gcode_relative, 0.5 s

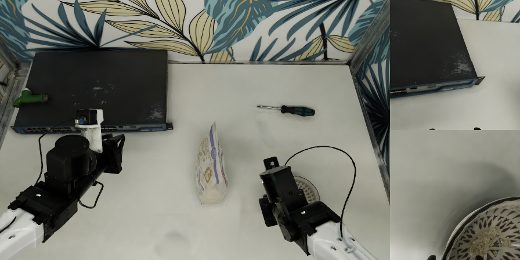R 261 -254 52, 44 -14 -89, 18 -95 24, 30. L 381 148 169, 83 -27 -50, -19 -96 21, 30. Camera 54 -41 818, 47 0 -88, -1 -100 0

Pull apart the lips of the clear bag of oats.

T1 G91 G1 X38.4 Y47.0 Z96.8 A21.3 B3.5 C-5.1 S30.5
T2 G91 G1 X-37.5 Y-115.6 Z55.9 A-11.1 B19.8 C-4.8 S29.9
